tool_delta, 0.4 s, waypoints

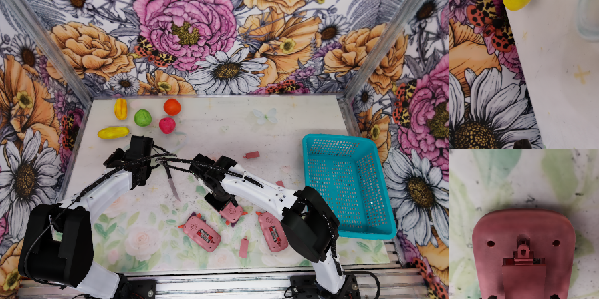R 1 801 235, 2 100 -2, 66 0 75, 35. L -374 733 349, -77 50 40, 43 86 -26, 0. Camera 843, 1 88 48, 100 -1 0

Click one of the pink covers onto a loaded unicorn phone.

R505501489499501499500 L500500500
